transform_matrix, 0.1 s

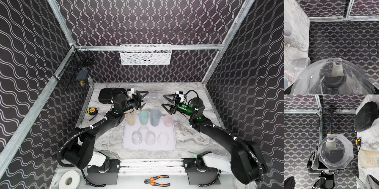R 312 -80 284, 48 88 -1, 1 -2 -100, 93. L 350 33 276, 52 -86 -5, 2 -5 100, 83. Camera -123 58 881, 63 0 -77, -1 -100 -1
right matrix: 0.876 0.009 0.482 0.312 -0.482 -0.019 0.876 -0.080 0.017 -1.000 -0.013 0.284; gripper: 0.093
left matrix: 0.857 0.023 0.515 0.350 0.516 -0.047 -0.855 0.033 0.005 0.999 -0.052 0.276; gripper: 0.083

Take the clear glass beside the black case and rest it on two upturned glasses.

right matrix: 0.868 0.019 0.496 0.314 -0.496 0.010 0.868 -0.081 0.011 -1.000 0.017 0.289; gripper: 0.094
left matrix: 0.864 -0.006 0.503 0.346 0.503 -0.004 -0.864 0.029 0.007 1.000 -0.001 0.285; gripper: 0.078
